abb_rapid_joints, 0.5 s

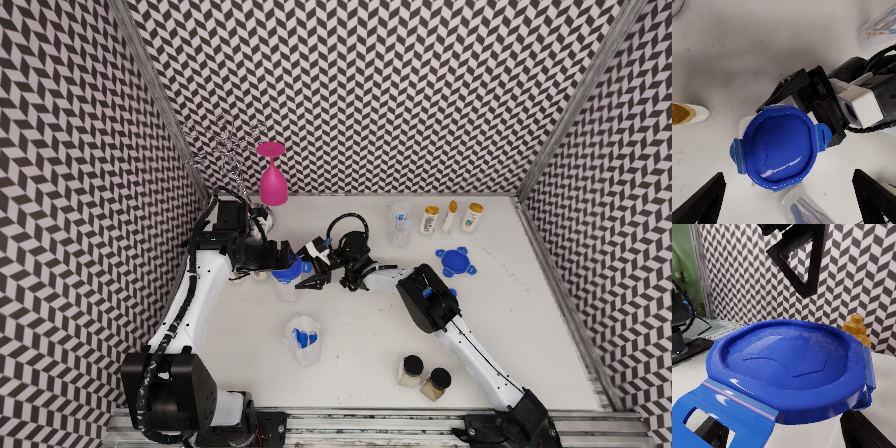R joints 40 163 119 60 -75 14, 356 209 95, -43 90 7, 90 43 3, 74. L joints -1 80 73 -55 21 -4, 334 241 195, 42 -36 -83, -11 -93 35, 94. Camera -112 75 887, 63 2 -78, 1 -100 -2
T_ROB_R: MoveAbsJ [40.1,163.1,118.8,60.4,-74.7,13.6], vmax, fine, tool0;
T_ROB_R: g_MoveTo 73.9;
T_ROB_L: MoveAbsJ [-0.9,80.5,73.1,-55.1,21.2,-4.1], vmax, fine, tool0;
T_ROB_L: g_MoveTo 93.5;

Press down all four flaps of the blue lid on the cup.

T_ROB_R: g_MoveTo 68.1;
T_ROB_L: MoveAbsJ [-0.9,80.5,72.9,-55.4,20.6,-3.6], vmax, fine, tool0;
T_ROB_L: g_MoveTo 94.0;
